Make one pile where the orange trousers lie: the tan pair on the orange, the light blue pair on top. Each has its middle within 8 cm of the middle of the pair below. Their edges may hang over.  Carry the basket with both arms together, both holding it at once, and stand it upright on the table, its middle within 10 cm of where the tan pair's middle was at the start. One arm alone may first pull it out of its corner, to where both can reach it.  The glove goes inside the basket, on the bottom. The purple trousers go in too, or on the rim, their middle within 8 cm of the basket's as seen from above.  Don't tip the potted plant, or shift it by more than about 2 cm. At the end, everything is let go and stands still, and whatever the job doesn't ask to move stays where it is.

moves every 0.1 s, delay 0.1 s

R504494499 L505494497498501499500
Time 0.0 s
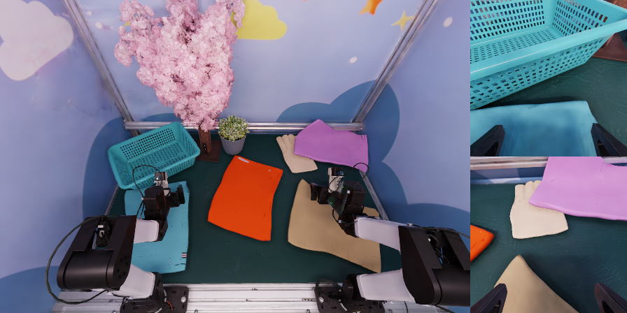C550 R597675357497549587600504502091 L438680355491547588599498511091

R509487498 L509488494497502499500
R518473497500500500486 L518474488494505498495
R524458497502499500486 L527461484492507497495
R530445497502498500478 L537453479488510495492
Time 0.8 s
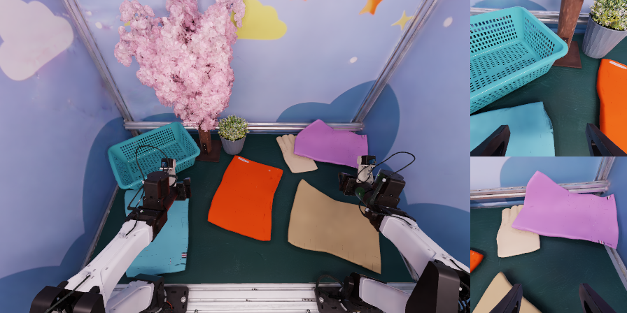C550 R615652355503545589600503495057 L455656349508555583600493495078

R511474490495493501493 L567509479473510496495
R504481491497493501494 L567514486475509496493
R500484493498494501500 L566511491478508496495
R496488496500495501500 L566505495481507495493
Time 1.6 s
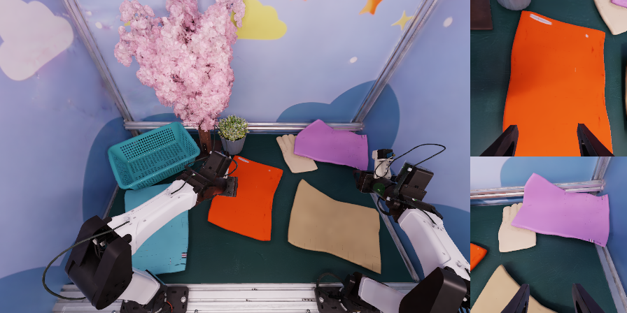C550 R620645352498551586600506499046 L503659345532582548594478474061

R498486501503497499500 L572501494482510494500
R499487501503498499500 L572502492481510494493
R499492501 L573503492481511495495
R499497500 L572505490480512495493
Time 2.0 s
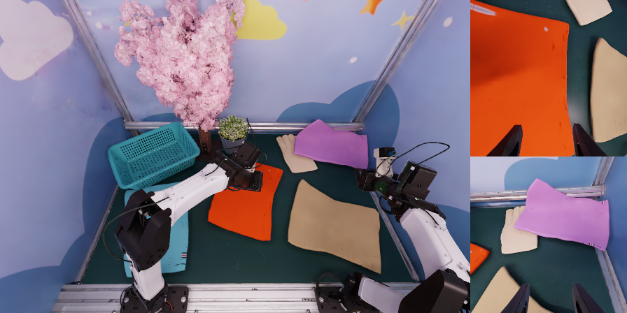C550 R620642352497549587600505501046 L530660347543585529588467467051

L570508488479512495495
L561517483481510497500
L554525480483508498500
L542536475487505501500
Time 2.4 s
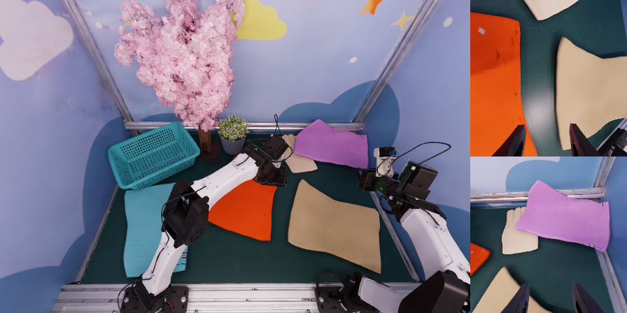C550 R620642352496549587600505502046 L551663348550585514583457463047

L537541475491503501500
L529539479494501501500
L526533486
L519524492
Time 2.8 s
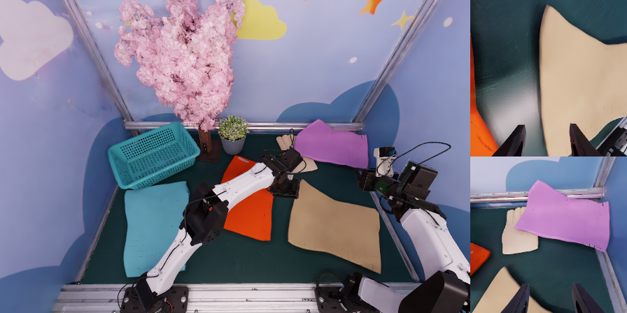C550 R620642352496549587600505502046 L563676340549587504582455463047

L513520496
L508514499
L505510499
L502509499
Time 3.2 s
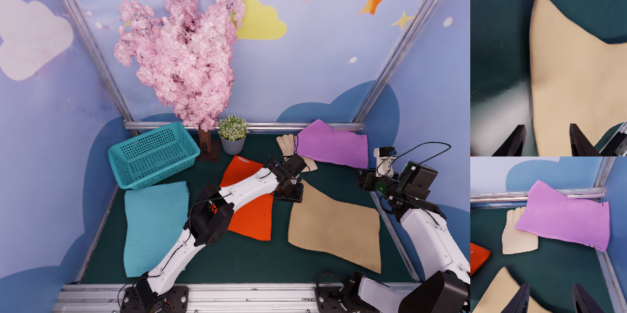C550 R620642352496549587600505502046 L566678339551586504581454464047

L502509498
L501509498
L501509497
L501508497
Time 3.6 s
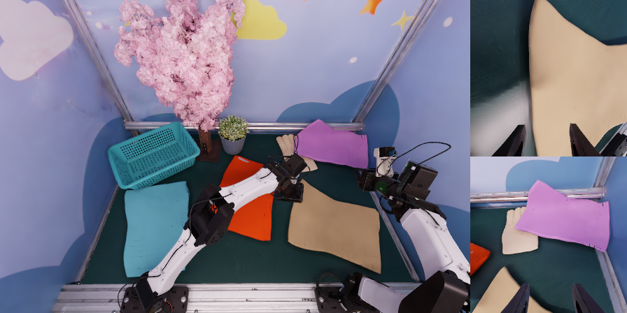C550 R620642352496549587600505502046 L566679340551586504581454464047

L500506498
L500504499
hold
hold
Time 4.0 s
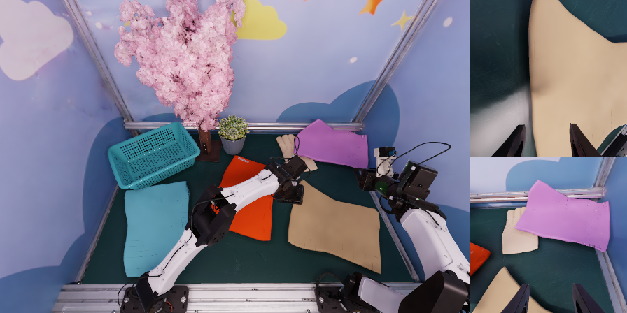C550 R620642352496549587600505502046 L567681339550587503581454464047

hold
L501509500
L503518499
L503517499
L504519499
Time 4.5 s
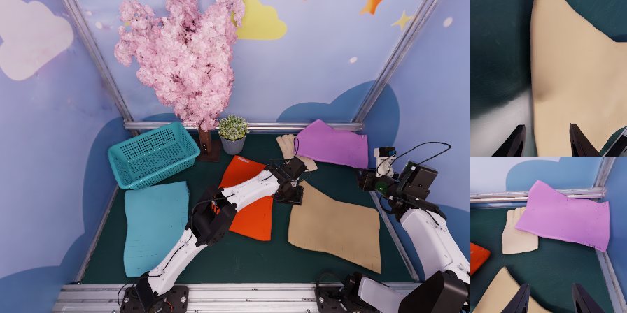C550 R620642352496549587600505502046 L566683338550587503582454465047

L506515500
L506514500
L505510501
L504509501
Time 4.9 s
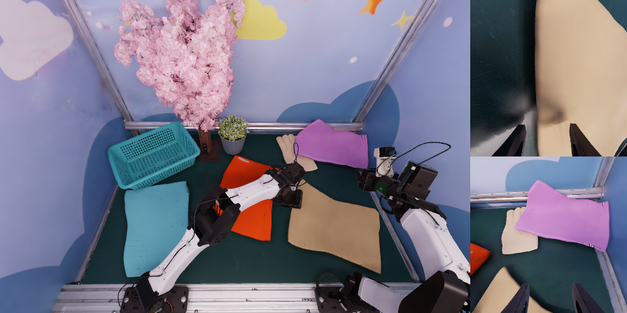C550 R620642352496549587600505501046 L567689338549587502582454465047

L503507501
L502508501
L501511500
L499514499
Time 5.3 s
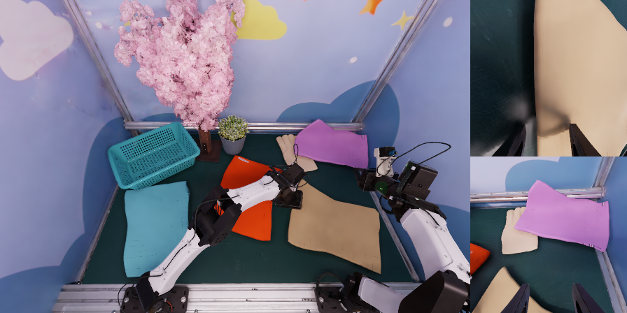C550 R620642352497549587600505501046 L568690338551586503581453465047

L498516498
L496516497499500503460
L495517496499500503460
L496513497499500503473
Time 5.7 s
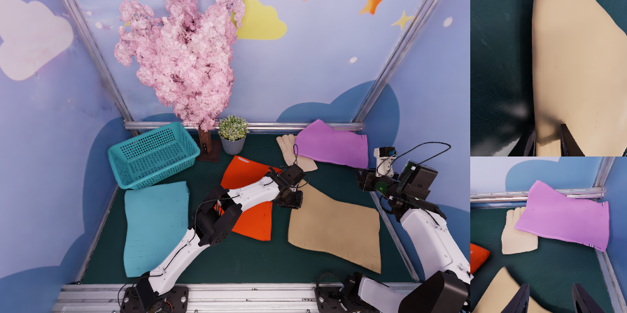C550 R620642352497549587600505501046 L569692339552585505581453465012

L496511496498501503489
L496510496498501503489
L496510496498501503489
L496510496498501503490
L496510496498501503490
L496509496498501503490
L496509496498501503490
L496509496499501503490
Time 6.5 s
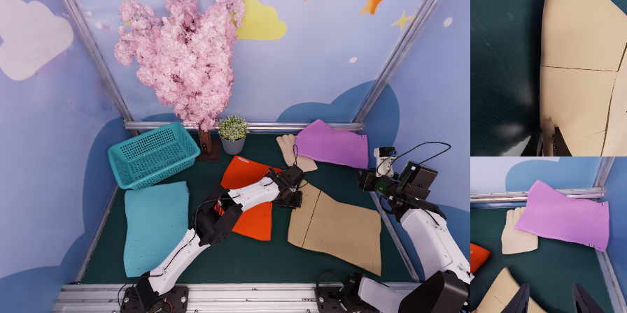C550 R620642352497549587600505501046 L569692339552585505581453465011

L496509497
L496508496
L496508496
L497508496
L497508496
L497508496
L497508496
L497508496
L497508496
L497508496
L495500497498500501490
L492493499498500499490
L487476502498498496490
L482459505498497494490
L478439507497495491490
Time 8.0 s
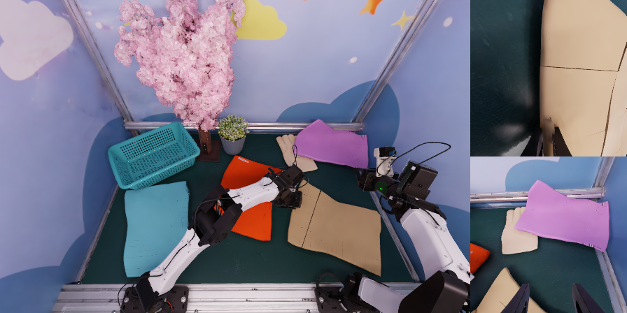C550 R620642352497549587600505501046 L568692339553585505580452465011

L476419513498494488490
L478400518500492484490
L484382522503492479490
L489372523505492475490
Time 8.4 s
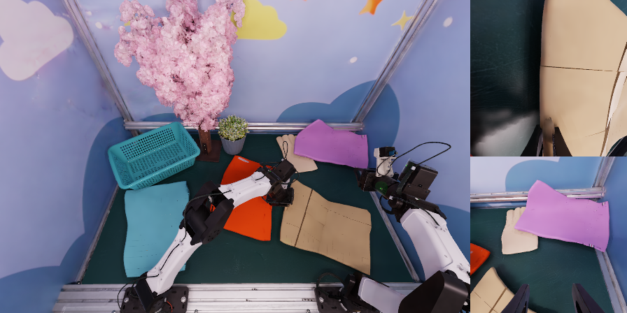C550 R620642352497549587600505501046 L559686339551586500583451472011

L490370521505492474490
L489371520505492474490
L488369519505493474490
L488365518506493473490
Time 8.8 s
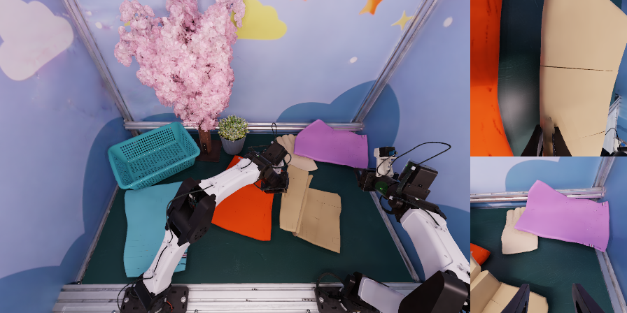C550 R620642352497549587600505501046 L553667345559581502580443480011

L487360515507494472490
L483364512508494471490
L478368510508494471490
L468387507508494477490
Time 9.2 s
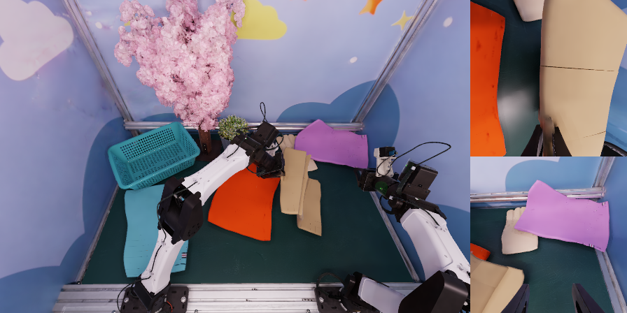C550 R620642352497549587600505501046 L548646351568573506573433489011

L463401506510495483490
L456426502511496491490
L451444500512497496490
L447461498513498500490
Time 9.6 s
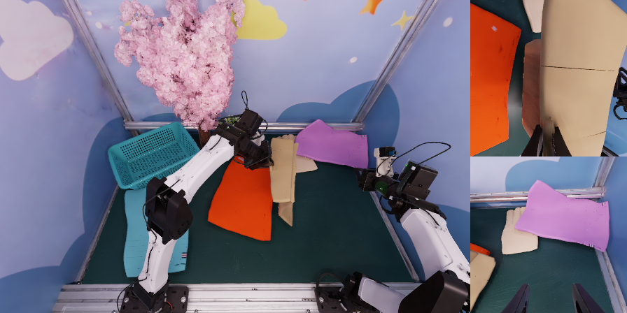C550 R620642352497549587600505501046 L537641354568573509574432496011

L443474500513497503490
L443482503514497505490
L444485507515497506490
L446488508515496507490
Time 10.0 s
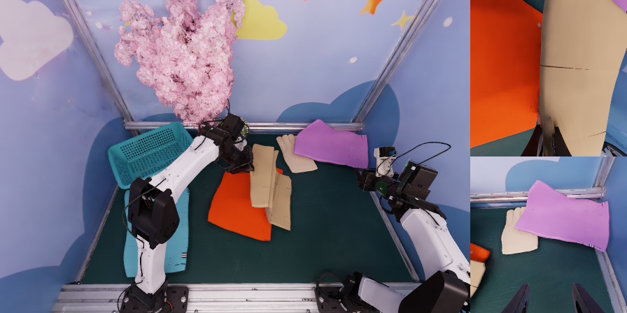C550 R620642352497549587600505501046 L519649353557582508582443500011

L448490509515496508490
L451493510516497506490
L455495512517498503490
L459497515517499499490
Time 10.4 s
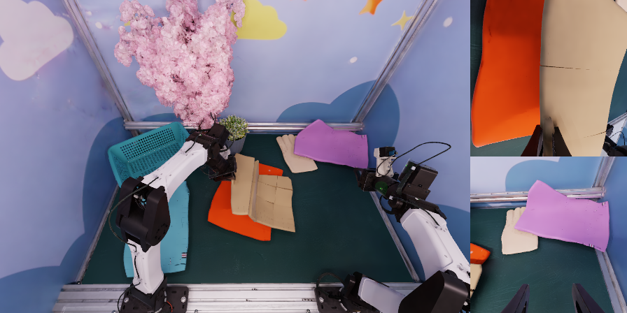C550 R620642352497549587600505501046 L502662352543590507590457503011

L463498518518499495490
L468501520518500493490
L472505520518500493490
L476505522518501492490
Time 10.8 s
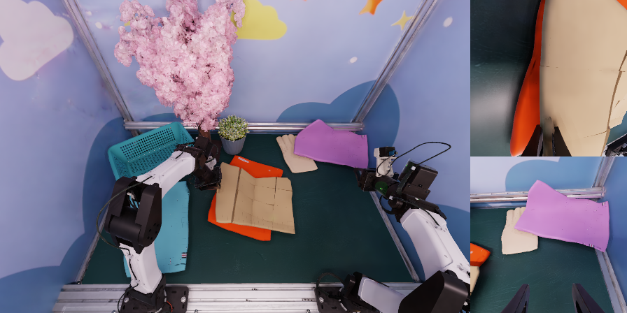C550 R620642352497549587600505501046 L488676350539592507592461504011

L478505525519501492490
L481501527518500492490
L484500527517499492490
L490494527516499493490
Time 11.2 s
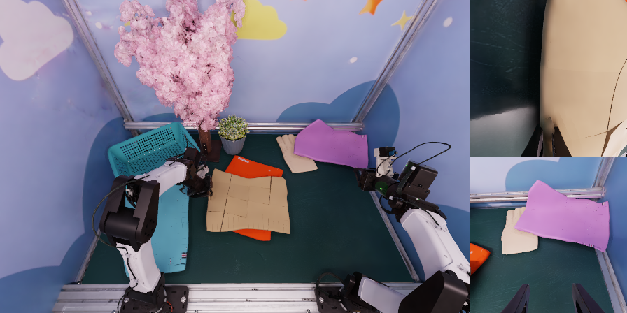C550 R620642352497549587600505501046 L480688350543590511590457500010

L491493523513498495490
L493489521511498497490
L493487519510497499490
L494486517509497499490
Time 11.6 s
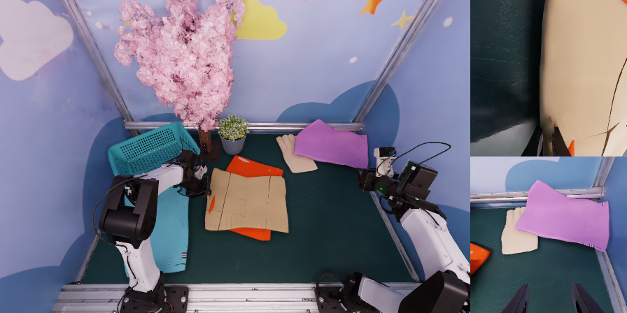C550 R620642352497549587600505501046 L479689352546588513588453497010

L494486516509496500490
L494486516509496500490
L494486516508496500490
L494486514508496500490
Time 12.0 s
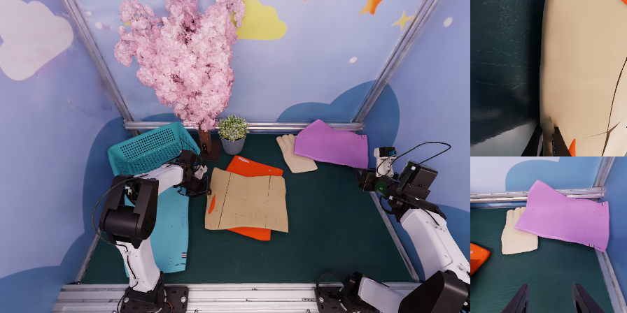C550 R620642352497549587600505501046 L479689353547587514588453496010

L495486513507497500490
L497486510506497499522
L499487507505499499522
L502488504503500498518
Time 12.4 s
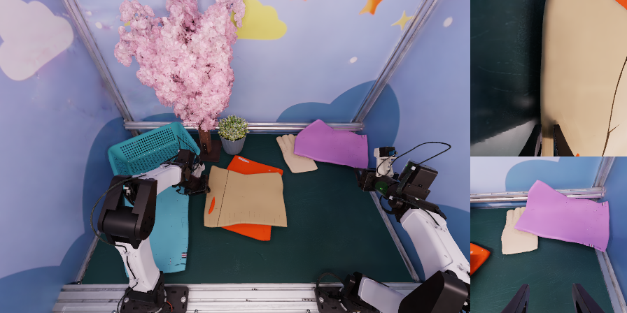C550 R620642352497549587600505501046 L476688356544587521589455498031

L504492500
L505497498
L504499497
L504498497
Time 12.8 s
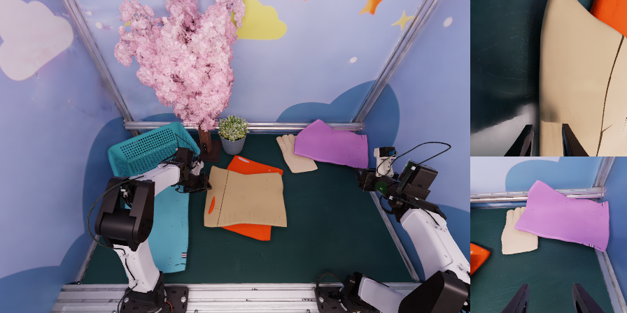C550 R620642352497549587600505501046 L476687357544587522589455497032

L504499497
L504499498
L503499499
L502499500
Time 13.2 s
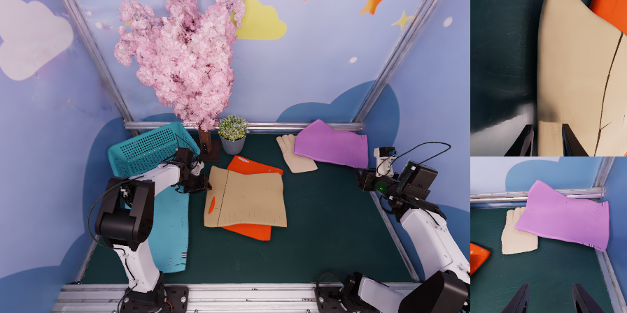C550 R620642352497549587600505501046 L477687356546586521589454497032

L501499501
L500499502
hold
hold
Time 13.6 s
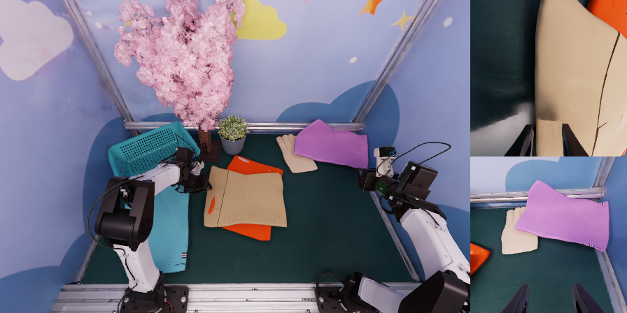C550 R620642352497549587600505501046 L477686356546586521588453497032

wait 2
R492501499499499500500 L498494499501499501500
R484502498498499501500 L497486498501497502500
R469504494495498502500 L493470495502494504500
R455506490492498504500 L488454495503491505500
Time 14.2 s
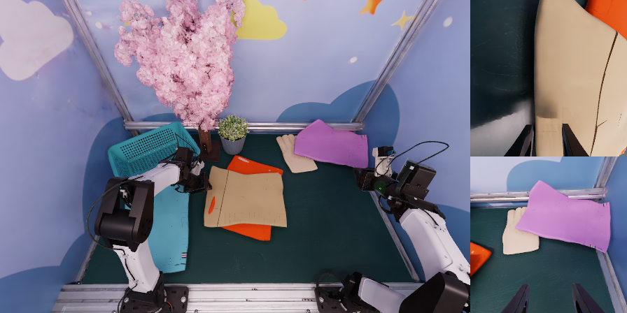C550 R617641352496549587600504503046 L477685356546586521589454497032

R443512486489498506500 L483439494504487507505
R438516483486499507500 L479432493504484508505
R436520481484501508500 L466439490502482509506
R438521480482502507500 L455449489500480510500
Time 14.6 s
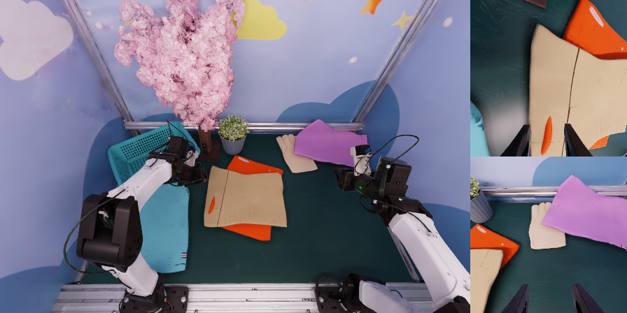C550 R596641350485554583599508512046 L474665355540586532590457501037

R440518481483503507500 L439469491499479511500
R441513484484504506500 L426483494498479511500
R441511487485505506500 L420495497499480511505
R441514487484505506500 L420499500500483511505
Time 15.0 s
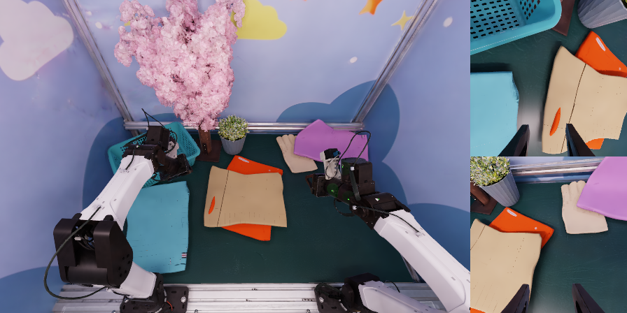C550 R571645345475564573597517518046 L457652354528587540591463518040

R442514487485505505500 L422499503503485511505
R442513487485504505500 L423498505504487511500
R440512488486504505500 L423497507505487511500
R439512488486503505500 L423497510505488511500
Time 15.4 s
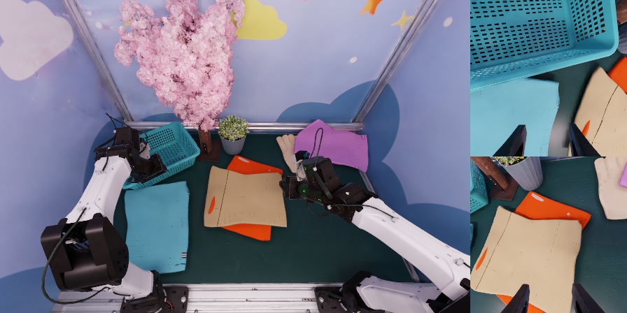C550 R548648341469572562595526519046 L433652354514589544589470533046

R438512488486503505500 L422500512505488511505
R438512488486502505500 L422504513504488511505
R437512488486502504500 L426506511503488510500
R436513487485501504500 L431504511503489510500
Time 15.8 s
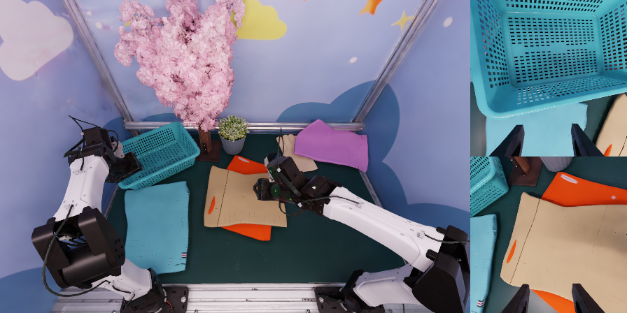C550 R525650337462577551592534518046 L410651356501587549586474544050

R435514486485500504500 L442502511503491509500
R435515485485499504500 L451501510503492508500
R434516483484499504500 L463502508502494507500
R433517483484498504500 L471503506502495506500
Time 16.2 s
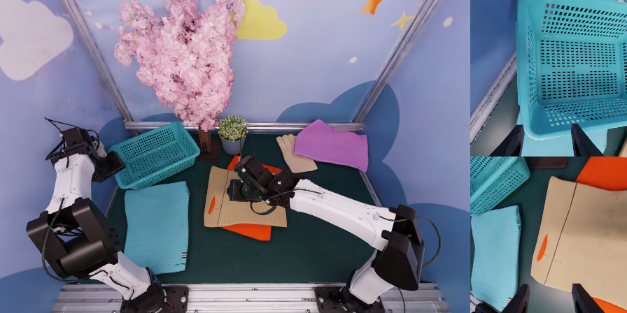C550 R499652334454579540589543516046 L393651358491586551583478552050

R436521482484498503500 L480504505501496505500
R440527482484497503500 L484504505501497504500
R446537483487498500500 L487504504500497503500
R450545484490499498500 L487505504500497503500
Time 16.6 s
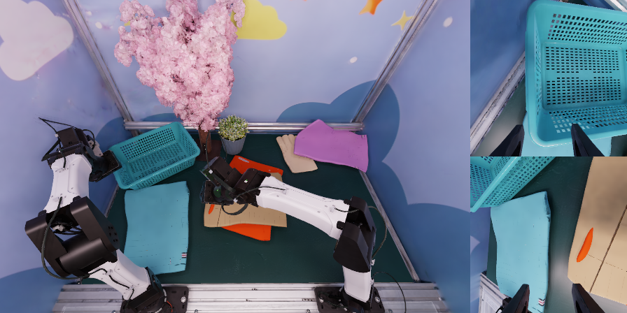C550 R479655331448580530585550515046 L391651358489585552583479552050

R457552486493500497500 L487505503500497503500
R463555488495501497500 L488505503500497503500
R471549492496502497500 L490504503500498502500
R474540497498502499500 L493502502
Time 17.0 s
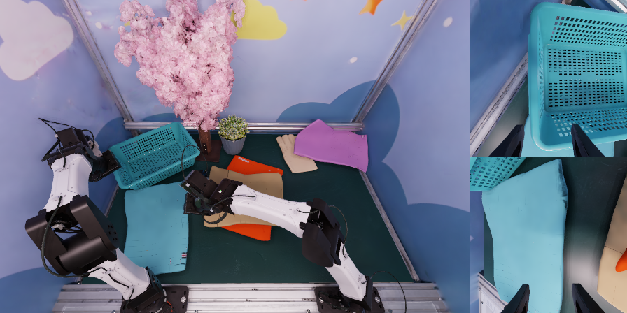C550 R464671326449583523586549513046 L389652359487585551582480553050

R480527500 L496500501
R486520501 L498499501
R492513502 L500498500
R496511502
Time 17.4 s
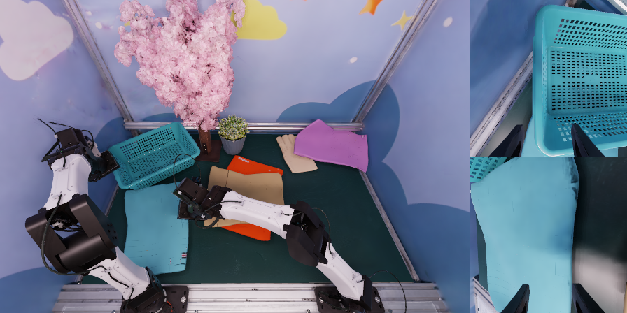C550 R459676325448582522585550512046 L388653359486585551582481554050

R498511502
R499512501
R500512501501501497500
R500513501500501497500
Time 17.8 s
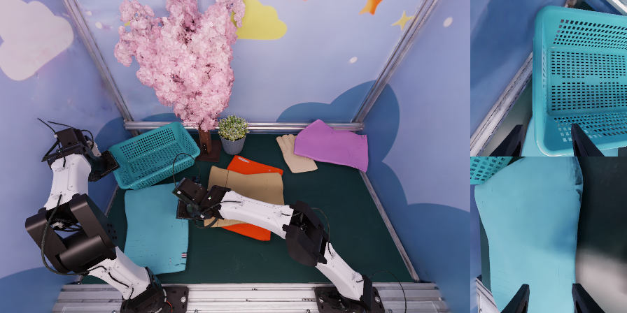C550 R458676326447582523585551512046 L388653359486585551582481554050

R500512500
R501509500
R502504499
hold
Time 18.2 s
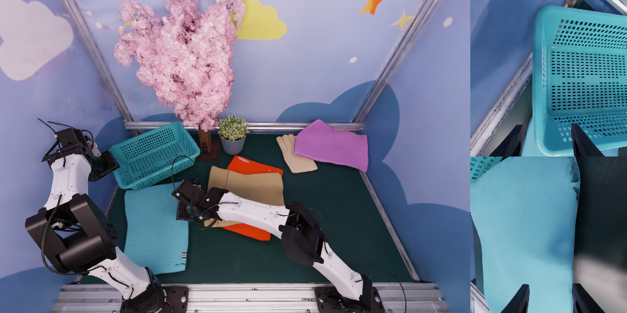C550 R458679326449583523586550512046 L388653359486585551582481554050

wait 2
R501509499
R501518499
R501518499
R501524499
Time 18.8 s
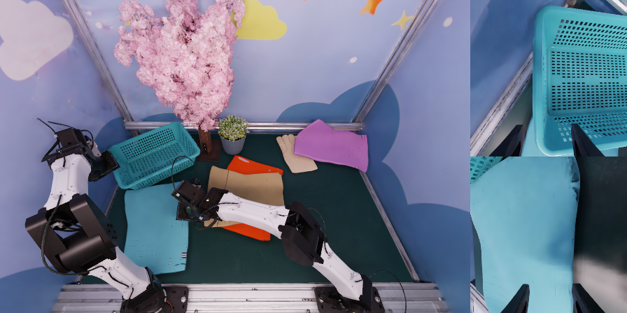C550 R458680326449583524586550512046 L388653359486585551582481554050

R500525500
R500526500
R500523500
R500520500
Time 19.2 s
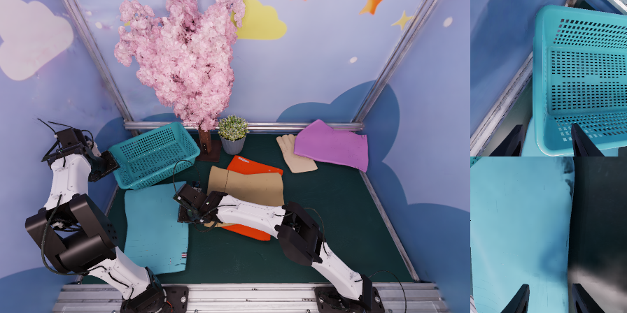C550 R458685326450583523586549511046 L388653359486585551582481554050

R500517500
R500517499
R501519499
R501520499
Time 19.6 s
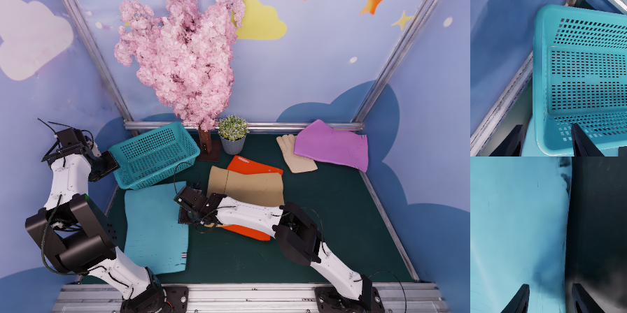C550 R458687326449583524586550512046 L388653359486585551582481554050

R502519499
R502516499500500499460
R502513499500500500460
R502510499500500500474
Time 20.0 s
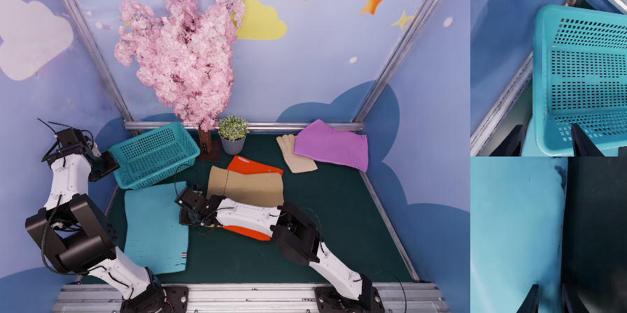C550 R458690326449583524586549512018 L388653359486585551582481554050

R502509499500500500491
R502509499500500499491
R502509499500500499491
R502508499
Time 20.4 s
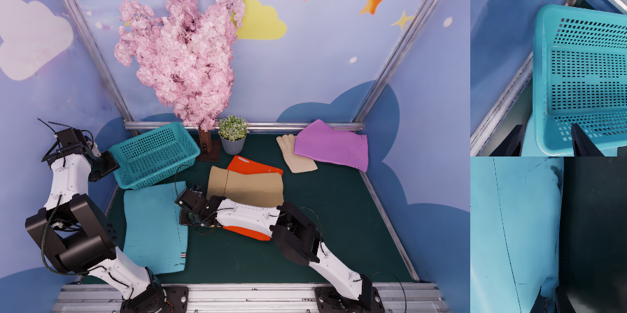C550 R457691326449582524586550512010 L388653359486585551582481554050

R502508499
R503507499
R503506498
R503506498
